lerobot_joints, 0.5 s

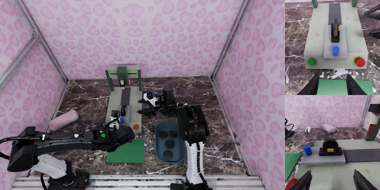R joints 17 124 72 19 -74 -32, 398 -12 121, -6 99 -15, 100 6 -1, 69. L joints -64 84 56 -40 -47 -60, 242 80 144, 75 8 -65, 10 -100 -1, 48. Camera -123 -116 898, 62 10 -78, 12 -99 -3
{"right_j1.pos": 16.8, "right_j2.pos": 123.9, "right_j3.pos": 72.3, "right_j4.pos": 18.8, "right_j5.pos": -74.0, "right_j6.pos": -31.8, "right_grip.pos": 73, "left_j1.pos": -64.1, "left_j2.pos": 83.7, "left_j3.pos": 55.8, "left_j4.pos": -40.0, "left_j5.pos": -46.8, "left_j6.pos": -60.1, "left_grip.pos": 51}

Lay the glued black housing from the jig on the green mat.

{"right_j1.pos": 17.2, "right_j2.pos": 124.6, "right_j3.pos": 73.1, "right_j4.pos": 17.6, "right_j5.pos": -75.7, "right_j6.pos": -32.4, "right_grip.pos": 72, "left_j1.pos": -64.1, "left_j2.pos": 83.6, "left_j3.pos": 55.8, "left_j4.pos": -40.0, "left_j5.pos": -46.8, "left_j6.pos": -60.1, "left_grip.pos": 50}
